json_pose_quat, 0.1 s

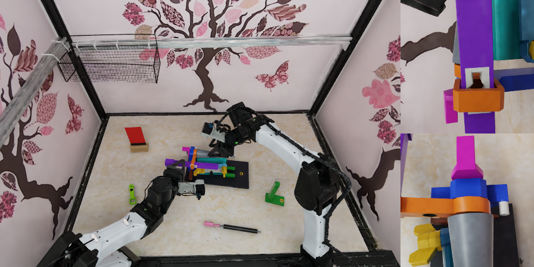R 385 8 175, 8 69 -72, 99 -15 -4, 44. L 314 125 166, 91 -35 -24, -23 7 -97, 45. Camera -126 64 894, 64 -1 -77, -3 -100 0
{"right": {"position": [0.385, 0.008, 0.175], "rotation": [0.256, -0.710, -0.598, -0.269], "gripper": 0.044}, "left": {"position": [0.314, 0.125, 0.166], "rotation": [0.344, -0.452, 0.645, -0.511], "gripper": 0.045}}

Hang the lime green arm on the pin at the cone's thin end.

{"left": {"position": [0.287, 0.141, 0.158], "rotation": [0.306, -0.507, 0.628, -0.504], "gripper": 0.064}}
